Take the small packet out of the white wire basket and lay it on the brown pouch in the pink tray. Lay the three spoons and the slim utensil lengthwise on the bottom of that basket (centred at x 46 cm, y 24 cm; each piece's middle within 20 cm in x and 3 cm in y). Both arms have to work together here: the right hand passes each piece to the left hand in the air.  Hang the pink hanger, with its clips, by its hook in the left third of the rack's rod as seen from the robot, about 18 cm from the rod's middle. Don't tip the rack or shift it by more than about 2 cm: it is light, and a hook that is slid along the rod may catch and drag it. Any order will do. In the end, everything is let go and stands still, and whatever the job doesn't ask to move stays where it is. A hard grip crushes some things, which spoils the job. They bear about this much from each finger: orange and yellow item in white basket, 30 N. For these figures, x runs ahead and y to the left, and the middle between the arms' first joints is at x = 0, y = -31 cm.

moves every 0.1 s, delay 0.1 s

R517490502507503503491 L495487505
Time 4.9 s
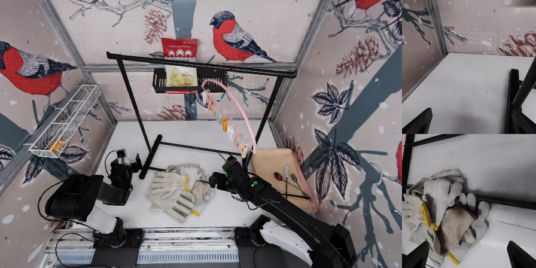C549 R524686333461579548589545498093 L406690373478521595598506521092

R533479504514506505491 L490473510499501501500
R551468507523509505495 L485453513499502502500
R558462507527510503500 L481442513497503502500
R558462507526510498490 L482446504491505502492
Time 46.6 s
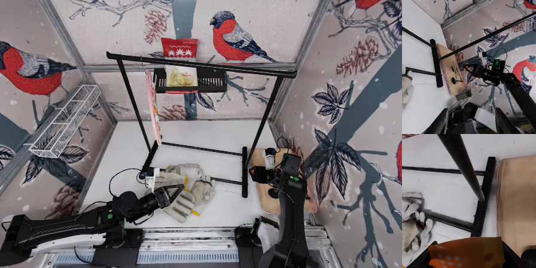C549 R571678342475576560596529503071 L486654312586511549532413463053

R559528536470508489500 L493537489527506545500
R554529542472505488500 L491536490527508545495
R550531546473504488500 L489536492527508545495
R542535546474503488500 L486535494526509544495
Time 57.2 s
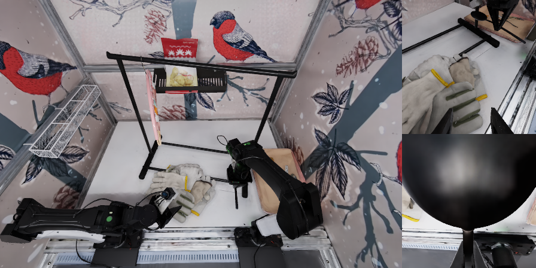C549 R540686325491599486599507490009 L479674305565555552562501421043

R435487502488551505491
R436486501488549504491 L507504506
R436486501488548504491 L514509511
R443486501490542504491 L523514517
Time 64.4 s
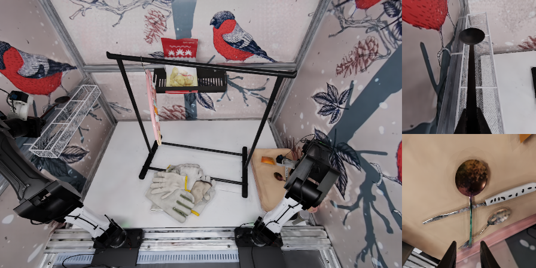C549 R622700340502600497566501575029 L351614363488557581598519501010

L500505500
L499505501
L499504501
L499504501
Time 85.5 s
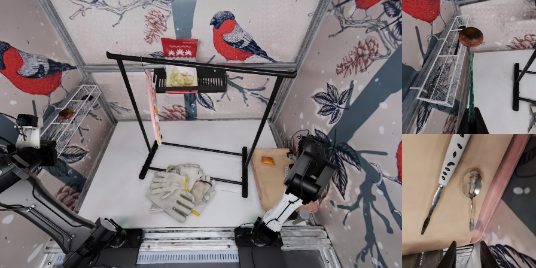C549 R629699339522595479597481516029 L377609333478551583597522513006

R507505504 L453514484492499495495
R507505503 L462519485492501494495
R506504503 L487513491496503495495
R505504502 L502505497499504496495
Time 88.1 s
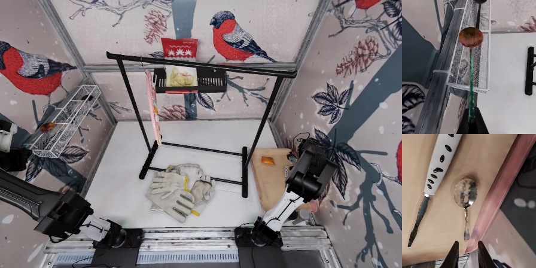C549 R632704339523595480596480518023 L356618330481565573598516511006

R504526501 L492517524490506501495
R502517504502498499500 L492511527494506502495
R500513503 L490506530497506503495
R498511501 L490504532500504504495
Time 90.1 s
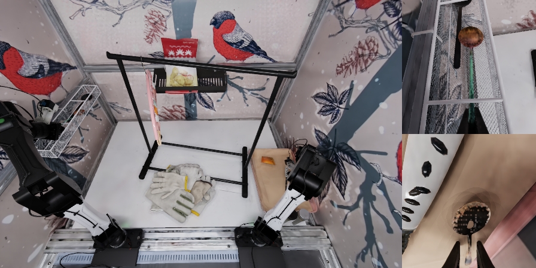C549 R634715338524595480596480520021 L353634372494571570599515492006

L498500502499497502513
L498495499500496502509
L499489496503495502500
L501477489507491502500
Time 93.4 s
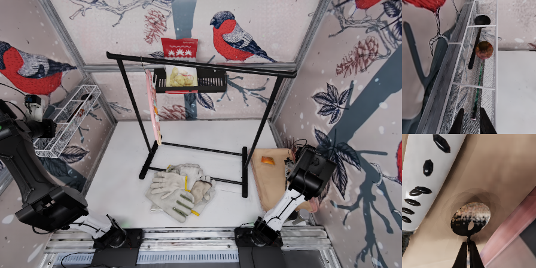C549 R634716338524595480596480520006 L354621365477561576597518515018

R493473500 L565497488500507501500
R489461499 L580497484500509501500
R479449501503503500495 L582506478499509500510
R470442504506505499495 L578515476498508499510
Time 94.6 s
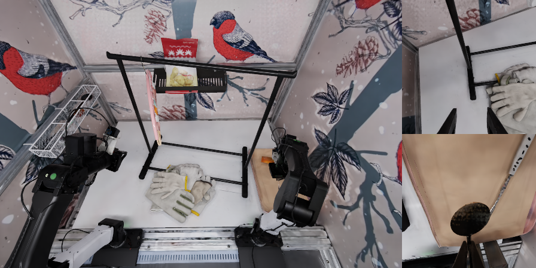C549 R594690335510599496599490490006 L426641343516567573593514466034

R422481466502531516495 L560537472500515493500
R421483468499531516495 L560535471501515492500
R421485474494531515495 L559533471502514492507
R422487479490531515495 L560532470502513491507
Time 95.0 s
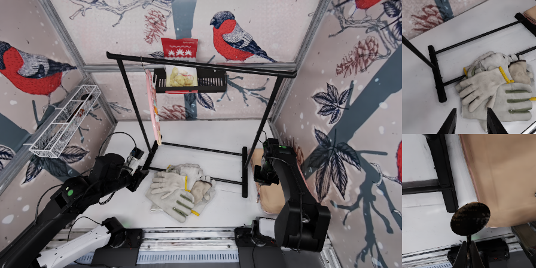C549 R569685327496600500595504468006 L448654329538567564581509442036

R422487486486531512495 L559530468503512490500
R422486493485531510495 L559531466502511490500
R420484501485531508495 L555530468502509490500
R420484504486531506495 L553528470502507490500
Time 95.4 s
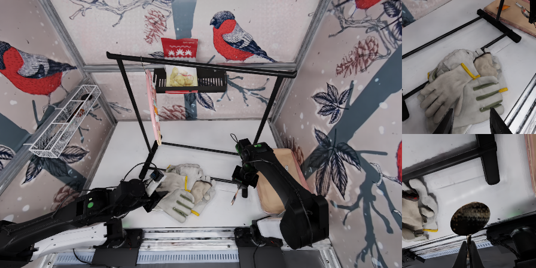C549 R543683323485598488586507449006 L467667315555565553566504425041

R422485506487530505495 L547525487502503491500
R423486506488529505495 L544521500502501492500
R434487505490526505495 L540516517502498492500
R443488503491522504495 L539514523502498493500
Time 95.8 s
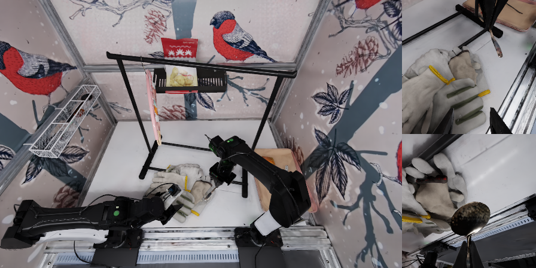C549 R521682325479596480574502433006 L480677308561564547560503420041

R465488502494516503495 L535508524502499493500
R481489502497511503495 L534507520502502495500
R493490501499507502495 L527502514502503495500
R496490501500504502495 L522498510502503496500
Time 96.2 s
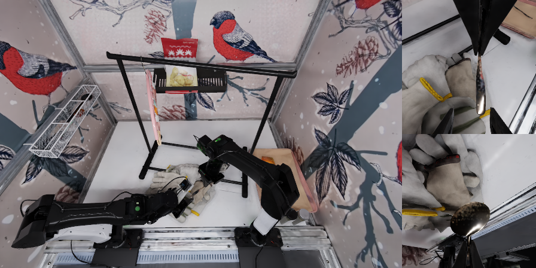C549 R508682325473593476563498422006 L491684316560563550563501423041

R497490502500503502495 L516492506502503495500
R497490502 L513491503502503496500
R497491501 L509493502502502497483
R499494499 L507495501502502499483
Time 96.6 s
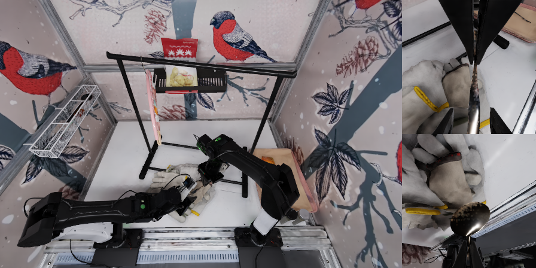C549 R507680326472593477561499420006 L494684318562561550563500422037

R501497498 L506496501501502499491
R502497498 L505497501
R501498499 L504497501
R501498499 L503498500
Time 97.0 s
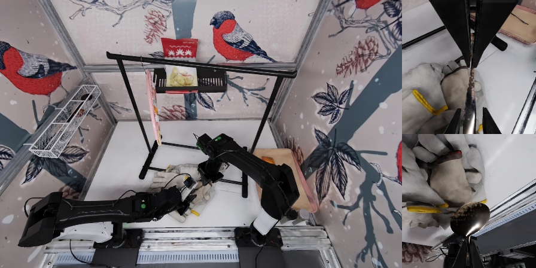C549 R507680326471593477560499420006 L495684318563560549562500421024

L502499500500500500475
L501500500500500500475
L500500500500500500490
L500501499500500500490
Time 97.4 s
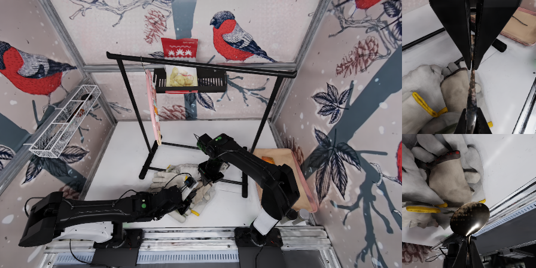C549 R507679326471593477560499420006 L496683318563559550561500421010

L500501499500500500490
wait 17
R499500501500500500525
R500500501500500500525
R504495502500500499518
R509491503
R522483505501499498500
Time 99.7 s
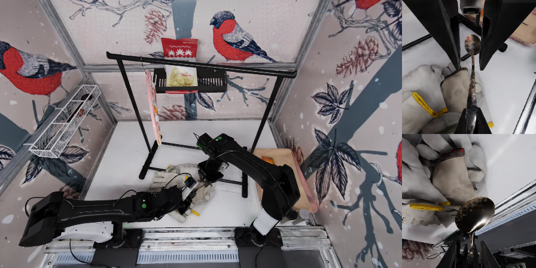C549 R506679326469593478560501420029 L496683318563559550561501421010

R534477507502498497500
R555480502506495496500 L490496498
R569485495509492495500 L480493496500499500491
R583497488512490492500 L465482504499497501491
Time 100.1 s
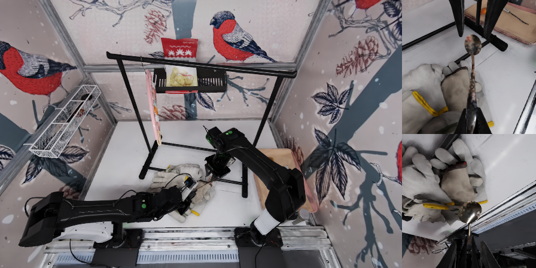C549 R515672330466593484559507419029 L495684318563560550561501421010

R590508483512488489500 L456472514499495501491
R591517486512486486500 L443466525498493504491
R590520490512484485500 L437463527498493506491
R588522499510482484500 L433460522498493508491
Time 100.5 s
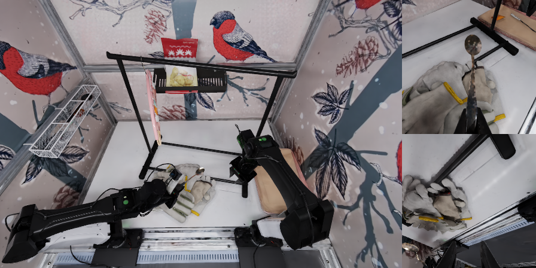C549 R542672327470595498561518423029 L480674325559558556569499428010

R586523505508480484500 L430461516498493509491
R582526516504478484500 L428465510497493511491
R580528523501477485500 L426468506497492511491
R578532530498476487500 L428466502497490511491
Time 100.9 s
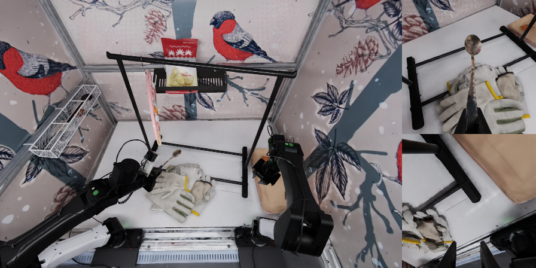C549 R568678330481598506569517429029 L456659336546559567581503442010

R578530535498476489500 L430464499497489510491
R578528540500476489500 L434460497498489508491
R578529541500477490500 L436458497499488506491
R576530537499478490500 L440456495500489504491
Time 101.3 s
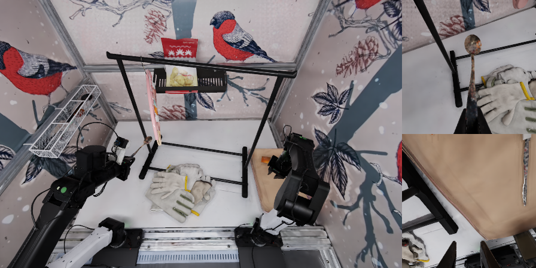C549 R591688340487599502580511442029 L430644341524560576592510463010

R575531534499479490500 L445456496501490503491
R565527526499481491500 L447455494503491502491
R557524519498483491500 L449454493504492502491
R536515509498488494500 L448455490505493503491
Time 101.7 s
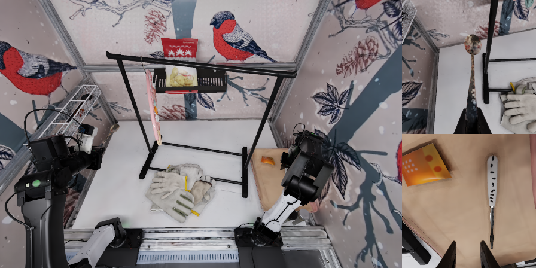C549 R613697351494600502589506455029 L405629342501558582598515488010

R520510502497492495500 L448457490505494503491
R509506497496495497500 L445467488502496503491
R506505497496497498500 L445473488500497502491
R505505496495498498500 L444486486497499501491
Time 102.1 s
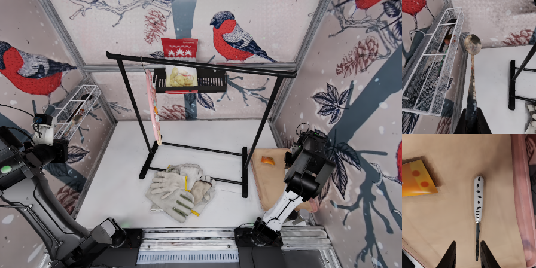C549 R619699353497600503592504462029 L379616340482554582598519509010

R505505496495498498500 L445496484495500499491
R504505496496499499500 L455505484494502497491
R502505496496499500500 L467505485495503497491
R500503497 L490502491498505498491
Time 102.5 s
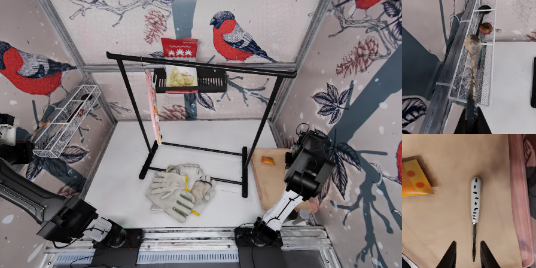C549 R620700353499600501593502464029 L354616335475561575597519516010

R500501498 L505498496500506498491
L515495499502506499491
L514493501503505499491
L512494501503504498491
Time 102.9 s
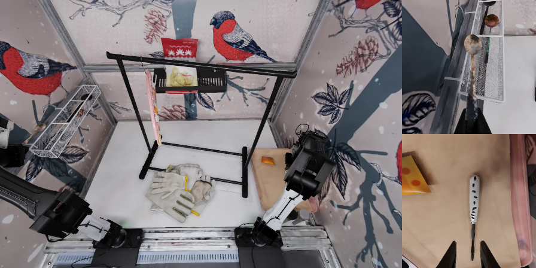C549 R620700353499600499593501464029 L351617334477563574597519514010

L511494501503504498491
L509494500503503499491
L506496500
L504498500
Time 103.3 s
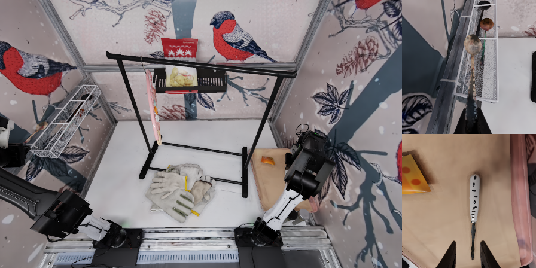C549 R620700353499600499593501464029 L353616334480562576598517512010

L503499500
hold
hold
hold
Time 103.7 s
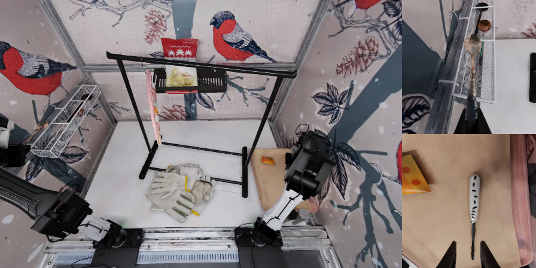C549 R620700353499600499593501464029 L354616334481562576598517511010

hold
L498502500
L498502500
L498502500
R502512500 L496511504492500498491
R505524501 L495519508484500497491
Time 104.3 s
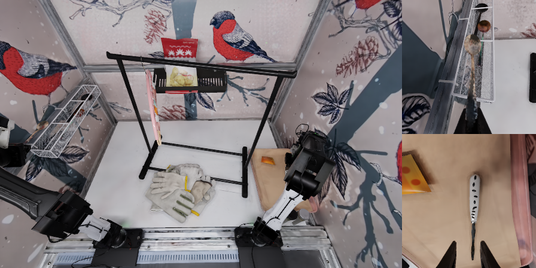C549 R620700353499600499593501464029 L354616334480561576598517512010

R506537501 L491525515480501497491
R507545499 L489529518478502497491
R506541499 L486527519483501498491
R506532502 L485523522488501500491
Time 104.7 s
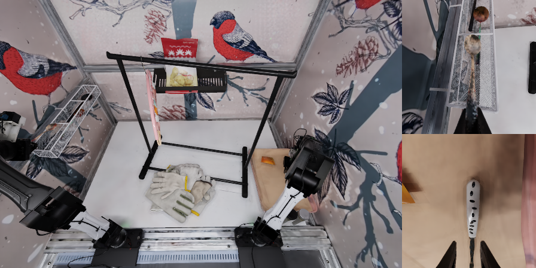C549 R621710352497600497593502464029 L353621340485572567599516504010

R504520503503499498500 L487520524493500501491
R503513502503499498500 L487517528496499502491
R501509500 L488517527497498502491
R500507498 L487520526497497501491
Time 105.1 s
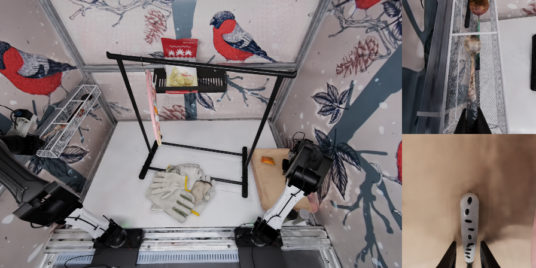C549 R623716353499600499593501464029 L352626347488577563599516500010

R500505497 L487520521497497501491
R500505497 L488517518497497501491
R499505497 L490514512496497501491
R500505497 L492513508496497500491
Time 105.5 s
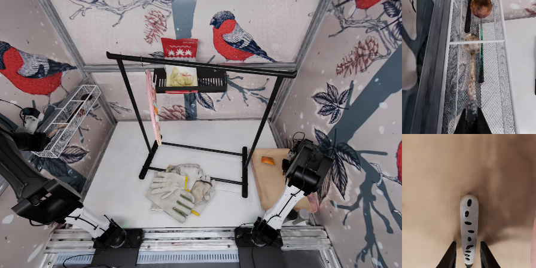C549 R623716354499600500593501464029 L350631353488577563599516499010

R499505496500500500471 L492510505497497500491
R499505496500500501470 L493508504497497501491
R498505496499500501487 L493506504498498501491
R499505496499501501486 L494506504
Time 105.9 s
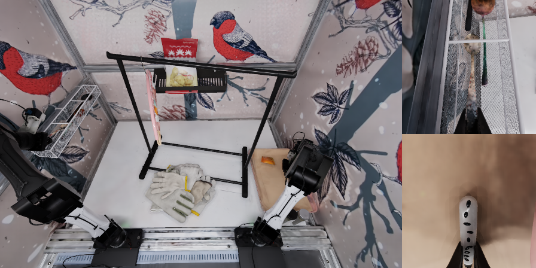C549 R623716354499600500594501465014 L350632354487578562599516500010

R499505495499501501486 L495505503
R499505496 L495505503498499500514
R499505496 L496504502498499500511
R499505496 L498499498500498500509
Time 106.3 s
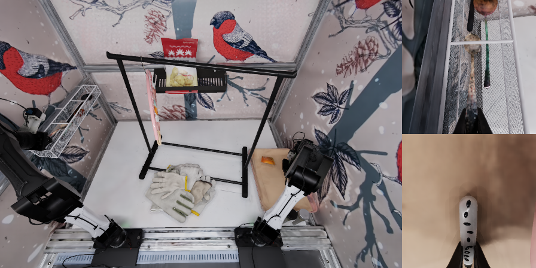C549 R623716354499600500594501465014 L349633355486578561599517501016

R499505496 L500491494503498501500
R499505496 L502476487508496502500
R499505496 L505465482513495502500
R499505496 L507457478516494503500
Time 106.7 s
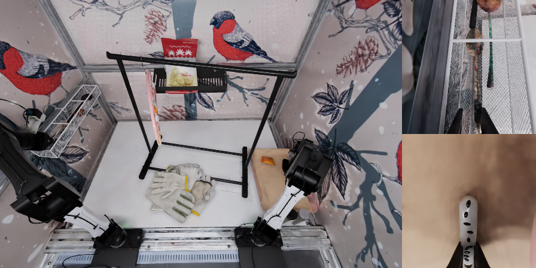C549 R623716354499600500594501465014 L348634355486579560599516502021

R499505496 L511455479517495503500
R499505496 L512467487513498502500
R499505496 L509480494508500501500
R499505496 L506491498505501499500
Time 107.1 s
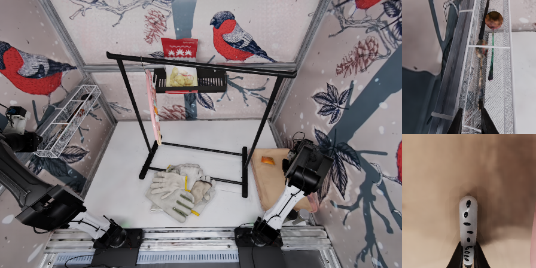C549 R623716354499600500594501465014 L349622349478569569597519512021

R499505496 L504494499503501499500
R499505496 L504494499503502499500
R499505496 L504494499503502500500
R499505496 L503494498503501500500
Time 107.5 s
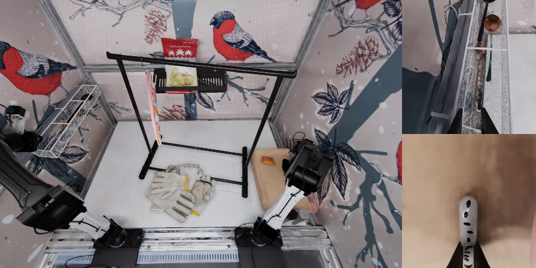C549 R623716354499600500594501465014 L349622349479569570598518512021

R499505496 L503495498
R499505496 L503496499
R499505496 L503497499
R499505496 L502497499
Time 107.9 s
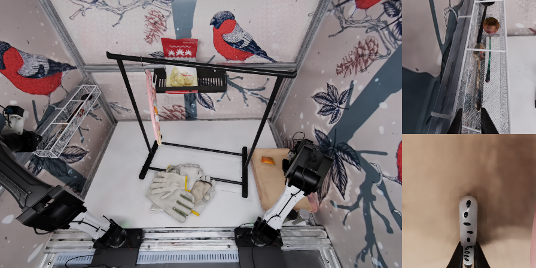C549 R623716354499600500594501465014 L350621349480568571598517512021

R499505496 L501498499
R499505496
R499505496
R499505496
R499505496
R497498496 L520496500500502501500
R496490496 L540491501501503501500
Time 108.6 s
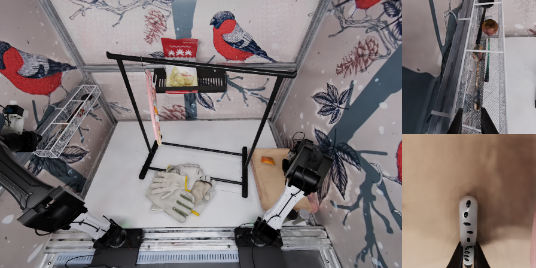C549 R623716354499600500594501465014 L350620348480567572598517512021

R491478495 L564487497503505501500
R487467495 L578484494504506502500
R476453492500502501490 L580492489504506501509
R469443491501504500490 L577501487502506499509
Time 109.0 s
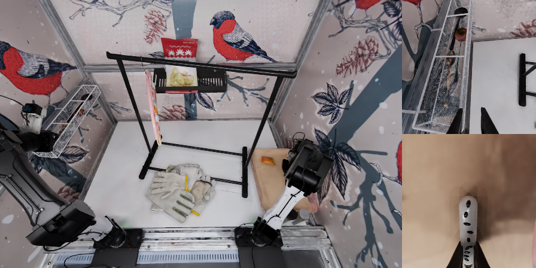C549 R621714352498600498593501464014 L372616347486563576598519503023

R453443485502507500490 L571517488500507497505
R442451476501511502490 L566527490498507496500
R432462463499515505490 L561537491496508496500
R430468459499518506490 L557540493495509497500
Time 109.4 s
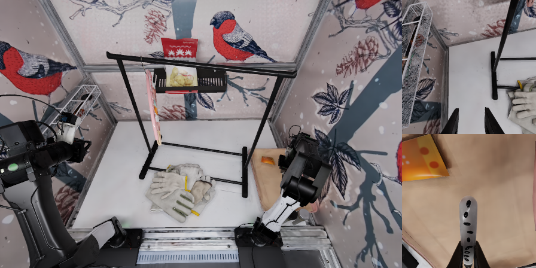C549 R609698348500600501592501461014 L402622341501563578598516485029

R429471458501519506490 L554542493496510498506
R428472458502520506490 L553543494497510498506
R428475461502520507490 L553541491499511497500
R427478463501521508490 L553538489501511496500
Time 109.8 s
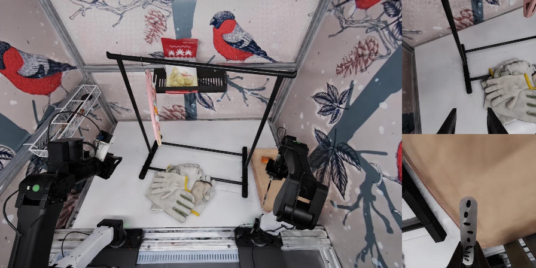C549 R587690336497600503586504449014 L426637334522567571591511460035

R425483469498521509490 L554535487503511494500
R424486473495521509490 L556532485504511492500
R423488482492520508490 L558529483505510490507
R424490488490521506490 L560527483506509489507
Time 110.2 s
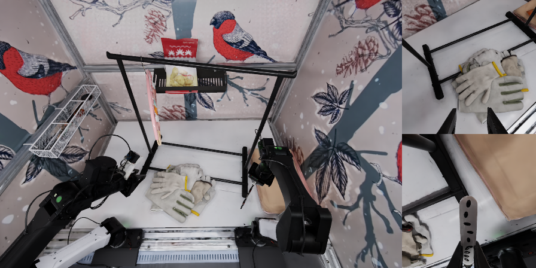C549 R562685329492600504580509441014 L447653325543567560578506437036

R424489497490521503490 L560526481506507488500
R424488506491521502490 L560525480507505487500
R426490509493521501490 L557524480507503487500
R428492508494521500490 L555523481507502488500
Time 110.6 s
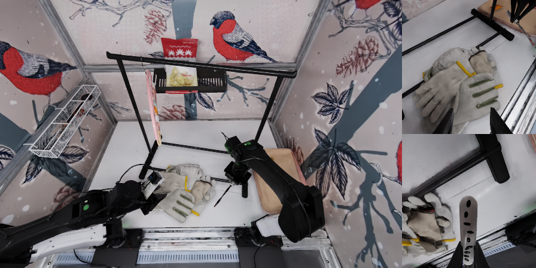C549 R537684329490599494574503433014 L467667312559564549563502422041

R438493505496519500490 L549519495506498489500
R446493505498517501490 L546514507506496489500
R468493502499514501490 L542508522505494490500
R484493501500510501490 L541506528505495491500
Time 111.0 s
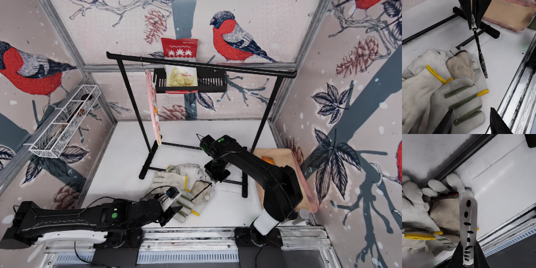C549 R517684331491599491566499425014 L481680307564562547558502419041

R495493499500507501490 L537500530504496492500
R497493499500504501490 L534499526504499493500
R497493500500503501490 L528496519504501494500
R497493499 L523491515504501495500
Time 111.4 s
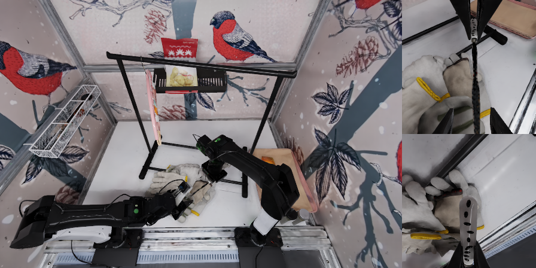C549 R515684332490599491561499421014 L490686315563560550562501421041

R498494499 L518487510504501495500
R499496497 L513487508503500496500
R500498497 L510488506503499497483
R500498497 L508490506503499498483
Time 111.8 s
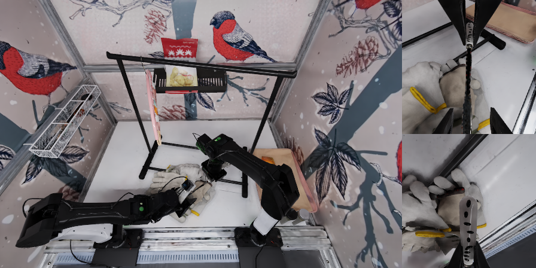C549 R514682332489599492559499420014 L494685316565558549560499420037

R500499498 L507491505503499498491
L506492505503499499500
L505492505503499499500
L502495504
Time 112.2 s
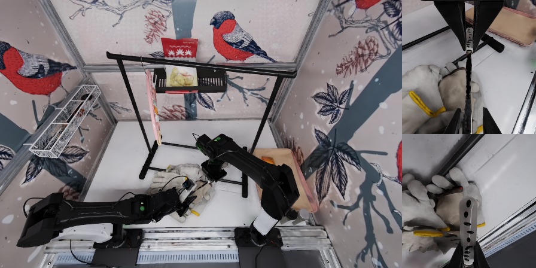C549 R514682331490599491560499420014 L495684317566556549560499420025

L500498503502498500475
L498500502501498501475
R499499502 L499501500500499500492
R499499502 L500501500500500500493
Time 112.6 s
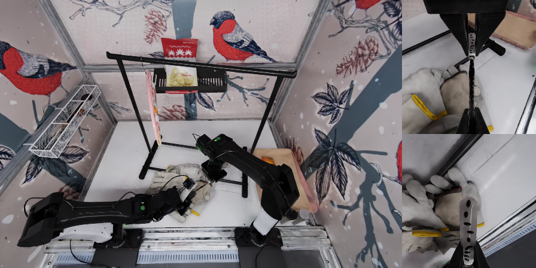C549 R515682331490599490560498420014 L496683318566555551561500421007

R499499502 L500501500500500500493
R499499502 L500501500500500500493
R499499502
R499499502
R499499502
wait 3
R499499501501500501516
R499499501501500501516
R501496501501500501514
R504494501
R509487502
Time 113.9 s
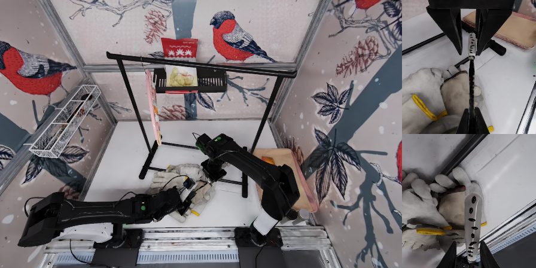C549 R514682332488599492560501420028 L496683318566555552561501421007

R514482503500501499500
R525478505501504500500 L490497497499500500493
R533478505503506501500 L480494495
R539481504505509502500 L465485504498497501493
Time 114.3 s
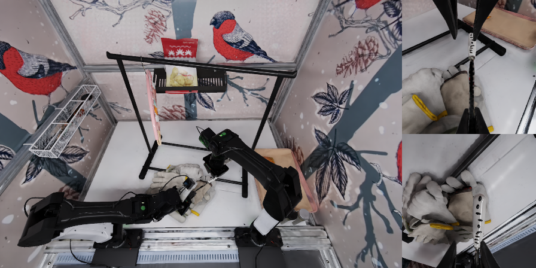C549 R516675336484599497556507418029 L495682318566554552561500421007

R539484505507511503500 L454480514497495503493
R535493502507510503500 L442476525496493506493
R531501501505509502500 L437473526496493508493
R518507500502505500500 L433467522496494509493
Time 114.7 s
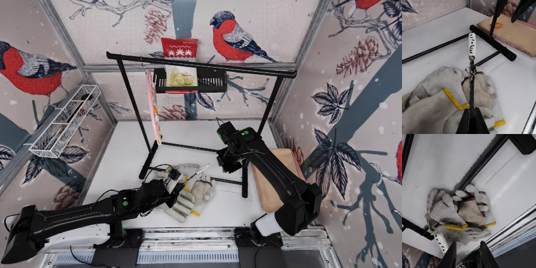C549 R528667338479597511544519412029 L481673326562553558569498428007

R508509501 L431466515496494509493
R502510500 L429469508495494511493
R502511498497499498500 L429472502495493511493
R503512497497499497500 L430472497495492511493
